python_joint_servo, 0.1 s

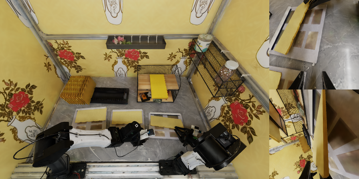R joints -62 87 23 -45 -69 -6, 196 -339 63, 76 55 -34, -42 2 -91, 14. L joints -70 105 56 7 3 17, 159 -141 69, 21 -71 -67, -98 -11 -19, 30. Camera -76 -70 799, 64 -1 -77, -3 -100 -1
right.servo_j([-1.075, 1.524, 0.402, -0.791, -1.209, -0.106])
right.gripper.move(0.014)
left.servo_j([-1.214, 1.827, 0.979, 0.117, 0.056, 0.303])
left.gripper.move(0.030)

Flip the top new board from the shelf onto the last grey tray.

right.servo_j([-1.004, 1.550, 0.490, -0.865, -1.037, -0.252])
right.gripper.move(0.020)
left.gripper.move(0.031)
